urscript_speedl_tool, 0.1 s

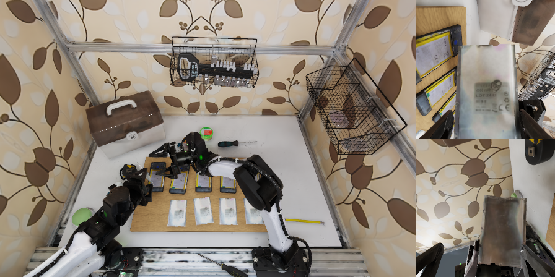R -199 714 425, -98 11 -19, 16 94 -30, 91. L -229 735 374, 25 34 91, -14 -92 38, 71. Camera 894, 1 79 61, 100 -1 0

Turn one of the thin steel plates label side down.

speedl(in_tool([0.005, 0.007, 0.000, -0.04, 0.02, 0.02]), a=5) # right
rq_move(2) # right
speedl(in_tool([-0.001, 0.004, -0.001, -0.05, -0.01, -0.02]), a=5) # left
rq_move(72) # left
